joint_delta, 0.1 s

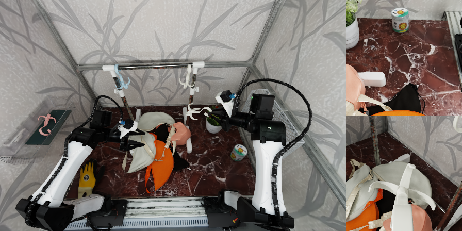R joints -10 71 100 -67 -54 -35, 273 -214 446, 60 72 -35, 78 -62 4, 12. L joints -15 71 76 -56 61 47, 222 93 337, 7 -92 -39, -100 -7 0, 54. Camera -116 -52 897, 65 0 -76, -2 -100 -1

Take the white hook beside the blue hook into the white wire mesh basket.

R410534571426471488488 L465388337723388360501
